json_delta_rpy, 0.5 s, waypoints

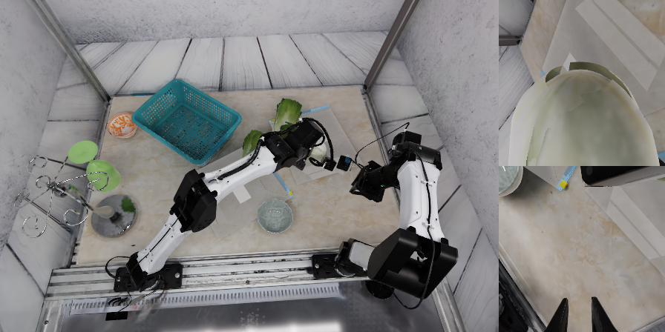R 201 -336 164, 16 29 -94, 87 -49 0, 23. L 362 -215 145, 52 -46 -72, -60 40 -69, 69. Camera -96 2 912, 46 -3 -89, -6 -100 0

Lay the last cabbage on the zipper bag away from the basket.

{"right": {"position": {"x": 0.2, "y": 0.1, "z": 0.1}, "rotation": {"roll": 0.1, "pitch": 0.0, "yaw": 0.0}, "grip": 0.25}, "left": {"position": {"x": -2.3, "y": -18.8, "z": -68.6}, "rotation": {"roll": 3.7, "pitch": 1.9, "yaw": -1.5}, "grip": 0.52}}
